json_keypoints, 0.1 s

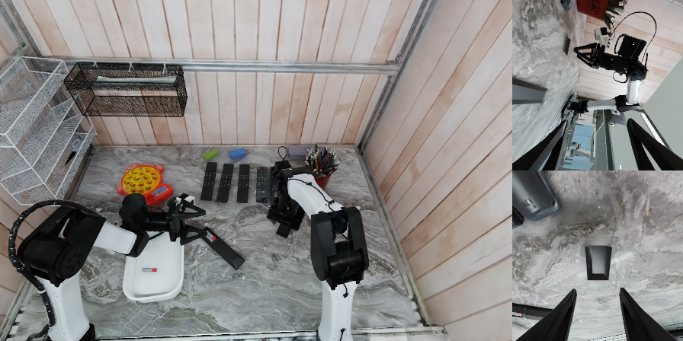R 372 -206 55, -1 0 -100, -41 -91 0, 59. L 320 43 143, -1 -100 0, 26 0 97, 81. Camera -86 -97 879, 64 -1 -77, 2 -100 3
{"right": {"points": [372.8, -205.7, 175.3, 388.0, -169.8, 55.2, 356.0, -241.7, 55.5]}, "left": {"points": [321.4, 162.9, 142.7, 333.2, 42.9, 191.7, 306.8, 42.9, 94.2]}}

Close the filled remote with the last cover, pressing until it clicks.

{"right": {"points": [373.6, -207.4, 158.5, 389.7, -171.0, 38.4, 356.7, -243.8, 38.5]}, "left": {"points": [321.5, 162.9, 142.6, 333.3, 42.9, 192.3, 306.7, 42.9, 93.6]}}
